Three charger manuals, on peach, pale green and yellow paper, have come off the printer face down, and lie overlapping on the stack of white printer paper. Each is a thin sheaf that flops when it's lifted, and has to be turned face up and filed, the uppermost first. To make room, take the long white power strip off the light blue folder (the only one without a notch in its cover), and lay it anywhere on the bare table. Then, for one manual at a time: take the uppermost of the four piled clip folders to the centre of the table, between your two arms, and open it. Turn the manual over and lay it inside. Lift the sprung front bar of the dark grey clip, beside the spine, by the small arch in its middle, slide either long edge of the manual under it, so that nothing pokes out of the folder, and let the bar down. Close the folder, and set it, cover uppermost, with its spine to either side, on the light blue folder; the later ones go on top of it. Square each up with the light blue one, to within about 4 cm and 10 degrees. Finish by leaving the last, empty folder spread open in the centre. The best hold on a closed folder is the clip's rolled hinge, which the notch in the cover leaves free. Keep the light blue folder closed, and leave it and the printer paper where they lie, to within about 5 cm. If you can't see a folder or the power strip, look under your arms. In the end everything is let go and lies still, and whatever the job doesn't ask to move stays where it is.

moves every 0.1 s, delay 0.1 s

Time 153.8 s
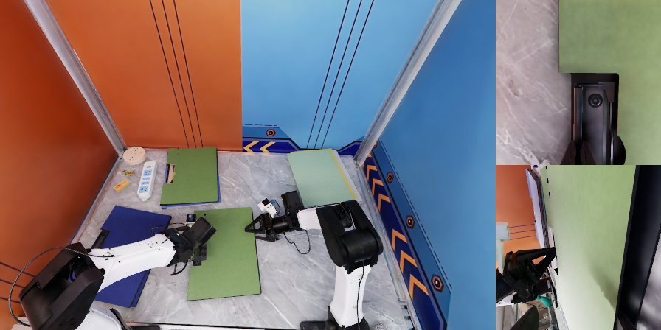C549 R505699337409540492540592499055 L456708325493592538600504508006

R488467500501499505500
R491471502502499506500
R494474504503499506500
R495474504503499506500
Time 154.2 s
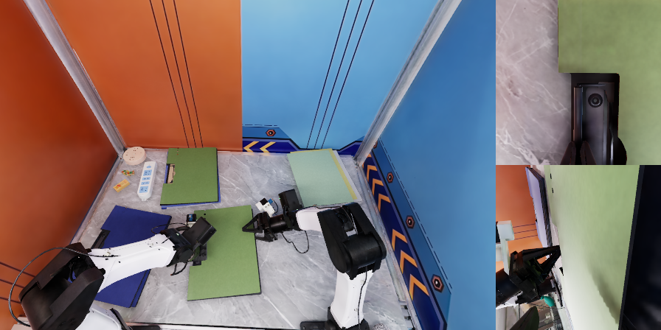C549 R503697336409540491540591497055 L456708325493592538600504508006

R494474504504498506500
R494474504504498506500
R495476504504498506500
R495481503503498506500
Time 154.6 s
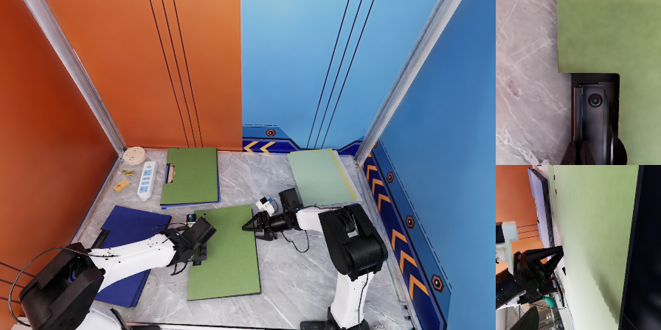C549 R503693337408539492539592499055 L456708325493592538600504508006

R497489501501498504500
R498496500
hold
hold
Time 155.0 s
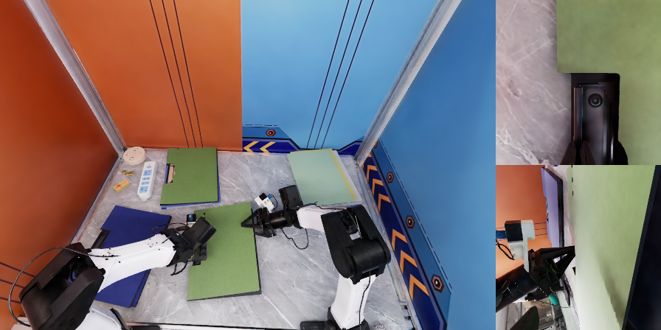C549 R502690337407535491536593501055 L456708325493592538600504508006

R500502499
R500502499
R501502499
R501502499
R500502499
R500502500
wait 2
R501502500
R500502500
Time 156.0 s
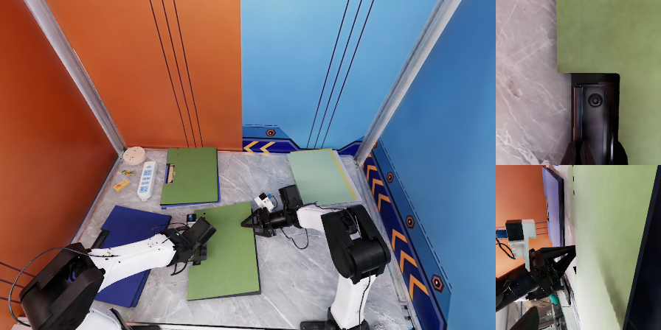C549 R502690337407535491536593501055 L456708325493592538600505507006

hold
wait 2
L499501500500500500514
L499501500500500500514
L499501500500500500512
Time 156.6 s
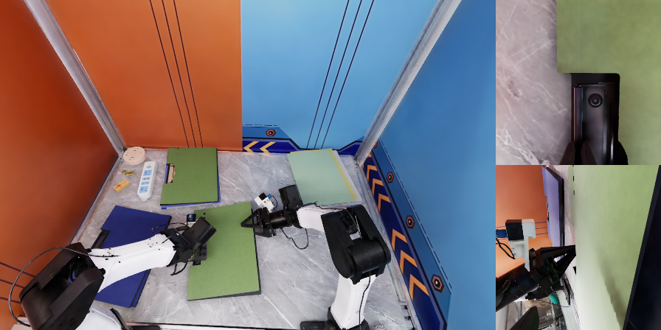C549 R502690337407535491536593501055 L456708325493592538600505508018

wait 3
L502483499
L502465499
L496447500502500497505
L490434501505499494505
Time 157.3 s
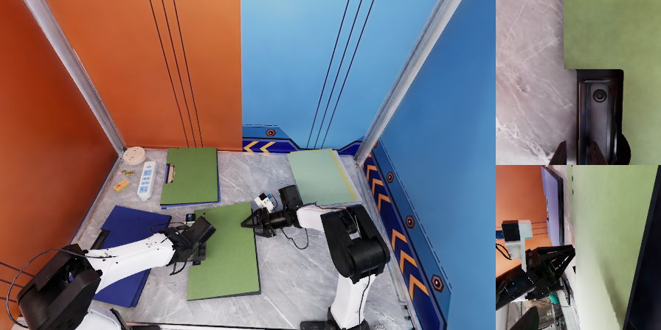C549 R502690337407536490536593501055 L456702325493592538600505507020

L484438498509499490517
L480447496510498487515
R498492499500502500500 L482455495511498484523
R496484499 L484461493511499482516
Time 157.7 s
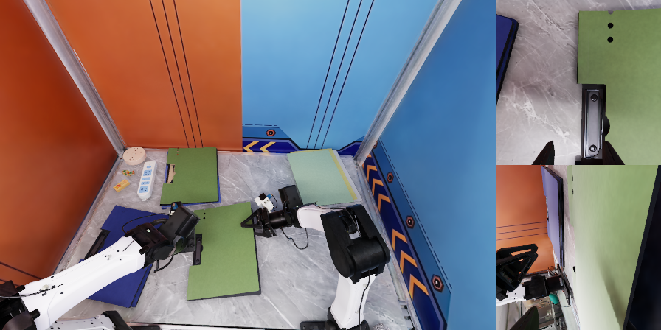C549 R502690337407535490536593500055 L450683326503586551599490510043

R490468498501504500500 L486463494512500481524
R486452498502507500500 L489461496513500480516
R481441499504509500500 L492460497514501478523
R478441500503510500500 L495459498513501476515
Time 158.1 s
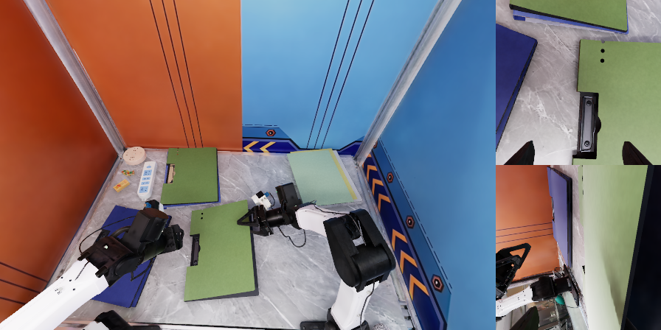C549 R497679336407535493535594500055 L443672324515577562595471512073

R475449500500511499500 L497460496511503475508
R471453503499512499500 L499460494510504474500
R467452505500513499500 L502462490507506472500
R464450506502514500500 L504462487505507471500
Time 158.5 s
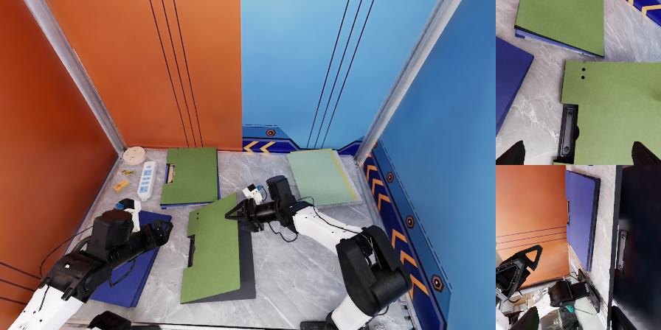C549 R487667334407536496536593496055 L437661323528565571585449513081

R461452506503515500500 L505463483504509470500
R459455506504515501500 L507461481503510470500
R457460507504514501500 L512466485504511477500
R455464508503514501500 L517471489505512485500
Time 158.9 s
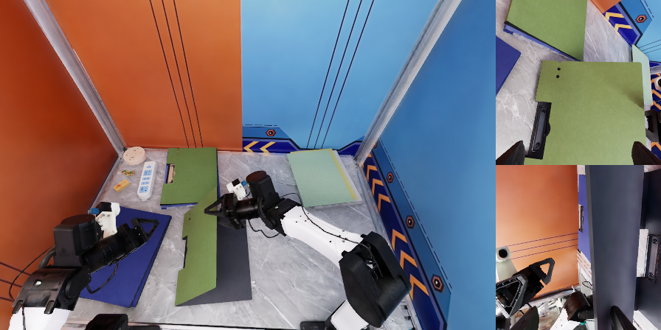C549 R472656331407537502537593494055 L433655320541556572569429515081

R453472510503512501500 L518478492505511492500
R452484510501511500500 L514481494505508495500
R452495509500510499500 L510481496506506496500
R451498508500509499500 L508481498506505497500
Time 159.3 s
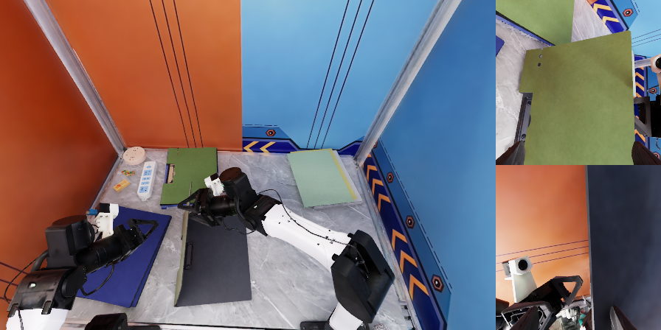C549 R454648330407535507535593495055 L436654318548553569566426511081

R451501507501509499500 L506483498505504498500
R451502507501508500500 L504489499504503499500
R469502509501508500500 L502496500
R486501511501508500500
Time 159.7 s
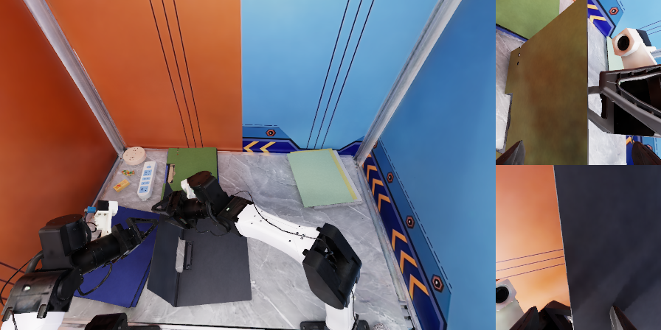C549 R437650328407536506536593494055 L438649318552549570565424505081

R500498514502508500500
R502494513502507501500 L499501501
R503493514502506501500
R503493513502505501500
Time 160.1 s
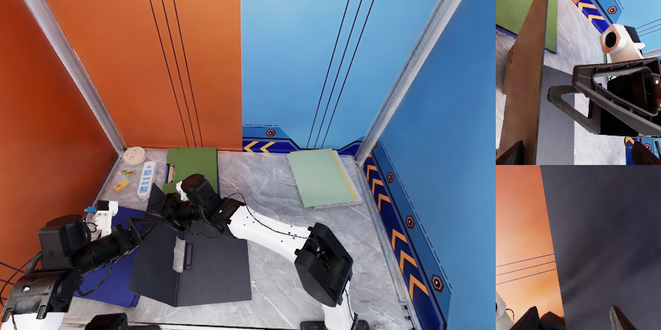C549 R437651329408537509537593492055 L438649318552549570565424505081

R524492514503504500500 L480513499500499500492
R544492514503503499500 L462526497500499500492
R562495518504502493500 L448542494499500500486
R568491520506501489500 L454553489497506499490
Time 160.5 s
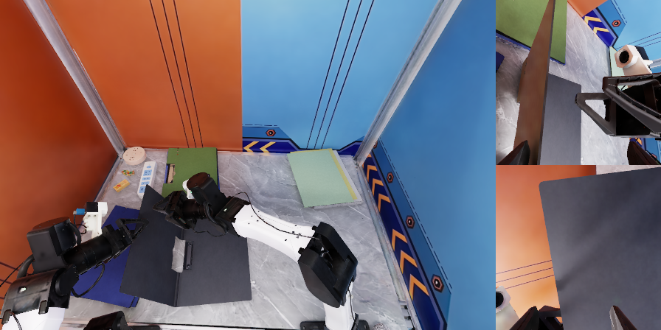C549 R446653334410541514540591490055 L425654319544549575566425510070

R564490518509498485500 L463559486498511497485
R562500514508496479500 L468560485501512497490
R561507513508495476500 L475560486504511498486
R562508514508495474500 L479559489506510500491
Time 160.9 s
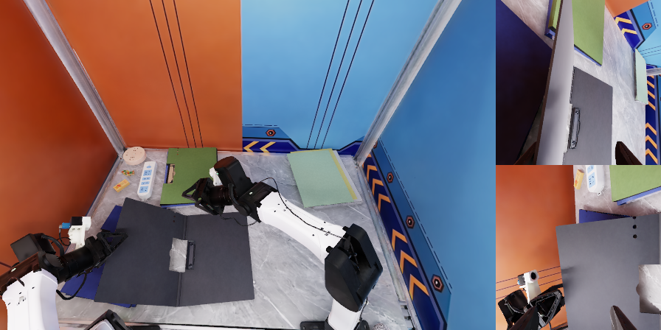C549 R464651344418554520554584495055 L408676317548553570563424515052

R564509514508495473500 L485554492507509501488
R565509515508496472500 L485550496507507502492
R566511516507496472500 L489542498507505502500
R566517517506496471500 L492535498506503502500
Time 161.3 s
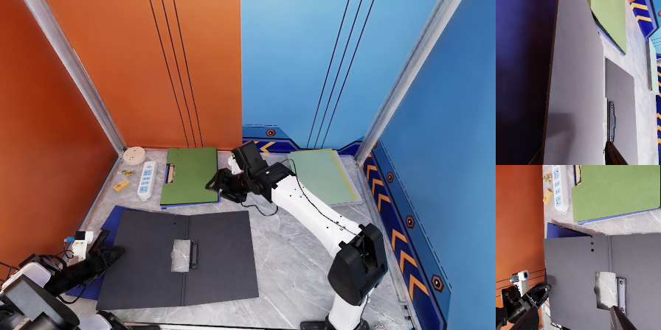C549 R482650351432569526572570502055 L401694315552552567564424509040

R566522518505497470500 L486519498505501501500
R566526519504497469500 L480508497504501499500
R565525518503497469500 L474498496502500498500
R565521519503497469500 L472493496501501497500
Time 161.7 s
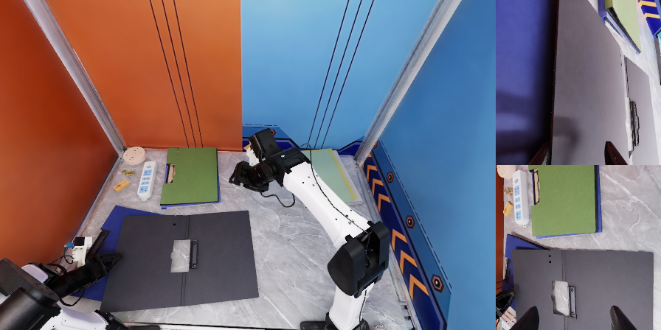C549 R501653360452582531587548506055 L393700316550551570568427505040

R566518520504497470496 L488493494499501495500
R566517520504498470500 L503496492498502492500
R567517520504498470500 L514498491496502491500
R566516521504498470500 L514499492496501490500
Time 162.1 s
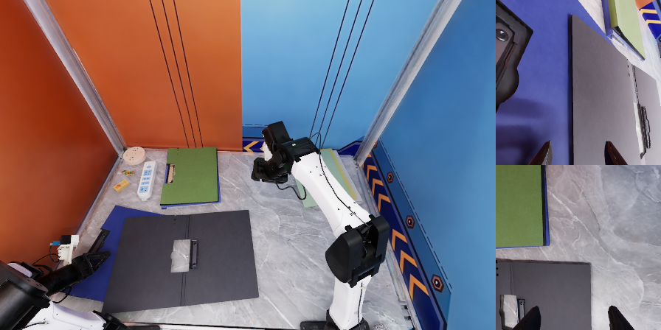C549 R519656368475590537597524507052 L387698316549551571570429502040

R565516522504498470500 L511499493496500491500
R565514523505498470500 L510499494496500491500
R546511515503498478500 L509499494496499492500
R528507507501498486500 L507499496497500494500
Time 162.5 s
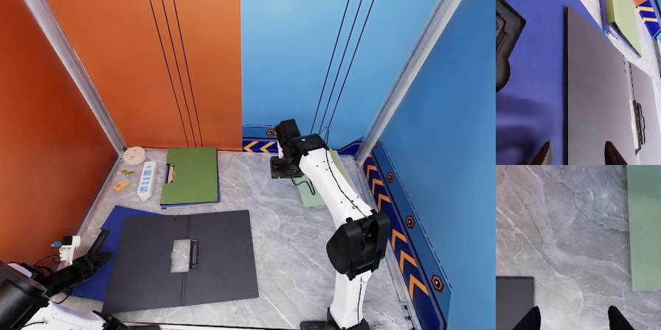C549 R537659375499591542600498508052 L389698315552550570567426503040

R512507501499498492500 L505499497498500496500
R506507499498498495500 L503500499
R504508498498499497500
R504508498497499498500
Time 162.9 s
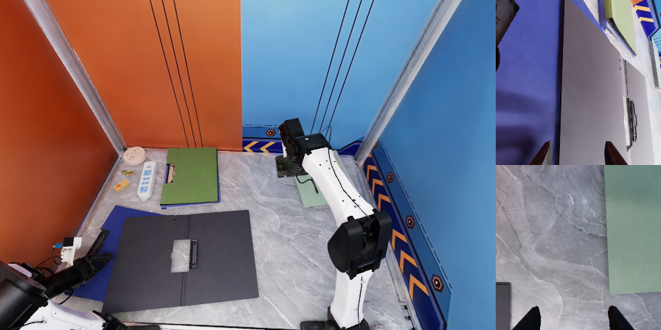C549 R540659375503590544599493509052 L390698314553549569564423505040

R503507498497499498500
R501507497497499499500
R501506497
R501503497
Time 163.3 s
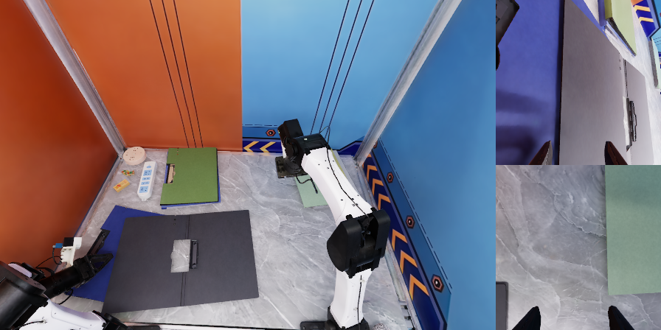C549 R540660376504590542599491510052 L390698315553549569564423505040

R501502497
R501501497
R501501498
hold
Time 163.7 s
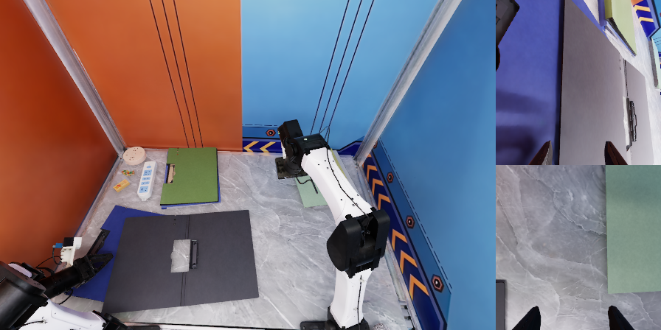C549 R540661375504591541599491510052 L390698315553549569564423505040

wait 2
R500498500
R500498500
R500498500
R499498500
R499498500
R499498500
R499498500
hold
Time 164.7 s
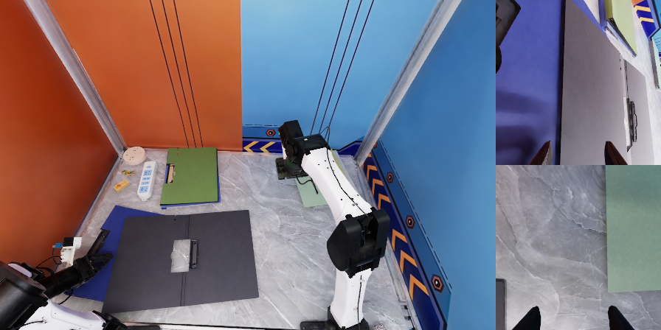C549 R540661375504591541599492510052 L390698315553549569564424505040

R500498500
R502502505502500494500 L499485495500499500500
R504506511502500489500 L499471491
R505510515503500484500 L499458488500498500500
R507514522503500479500 L507451486499499502500
R506517524504500475500 L517451486497501502500
